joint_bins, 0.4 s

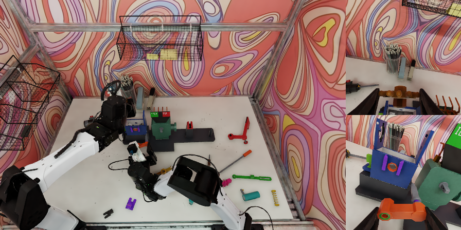R joints 65 127 61 54 58 -8, 337 79 94, 99 11 -11, 14 -94 31, 60. L joints -31 87 71 -3 -33 -18, 443 144 292, 96 5 -29, 9 -99 12, 55. Camera -129 -56 880, 64 0 -77, -1 -100 0

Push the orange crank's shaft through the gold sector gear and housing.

131 141 141 138 136 51 132 124 153 130 115 134 129 119
